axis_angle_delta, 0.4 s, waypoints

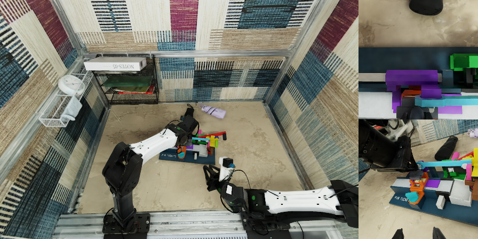R 181 -57 168, 87 43 -26, 30 -86 -42, 29. L 363 52 113, 49 -5 -87, -13 -99 -1, 13. Camera -109 69 863, 63 0 -78, -2 -100 -1

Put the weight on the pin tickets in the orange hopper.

right position: 0.0 0.0 0.0; gripper: 2.9
left position: -0.3 -0.2 -0.3; rotation: -0.46 0.76 -0.45 1.3; gripper: 0.7
